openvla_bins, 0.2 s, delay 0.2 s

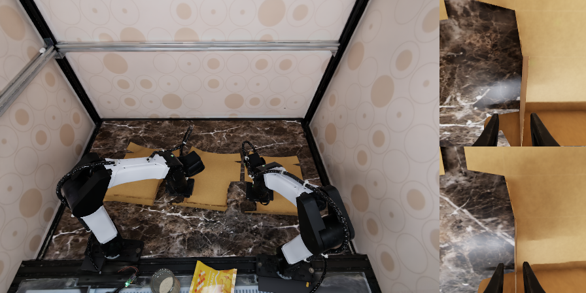R 152 211 908, 4 52 86, 100 4 -7, 23. L -148 194 908, 2 55 83, 99 9 -8, 35. Camera 887, 1 -62 -78

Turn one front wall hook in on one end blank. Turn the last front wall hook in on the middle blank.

128 124 119 127 113 115 171 126 135 123 128 88 94 229
